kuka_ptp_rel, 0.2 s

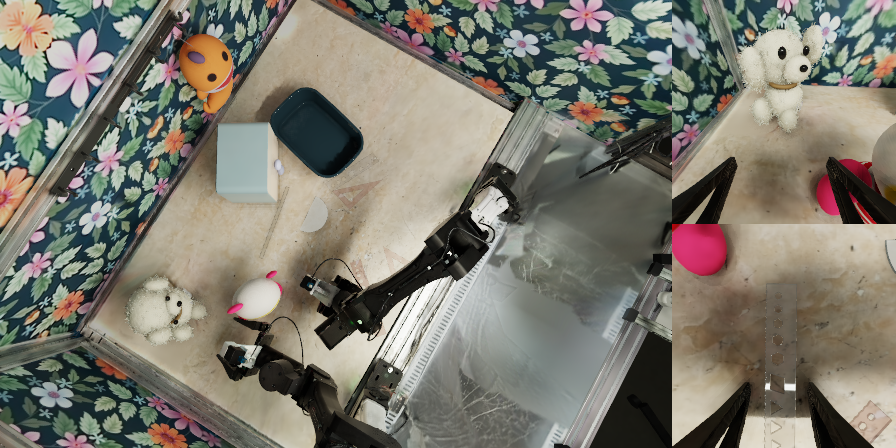R joints 70 136 105 -49 23 66, 234 128 15, 41 1 -91, 2 -100 0, 58. L joints 3 93 18 59 -4 0, 385 342 101, 95 13 -29, 12 -99 -3, 92. Camera 255 56 1088, 5 -9 -99, -86 -51 0

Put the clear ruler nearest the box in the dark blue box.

R: PTP_REL {A1 0.05, A2 -0.16, A3 -0.37, A4 0.40, A5 0.17, A6 0.09}
R: GRIP(52.7)
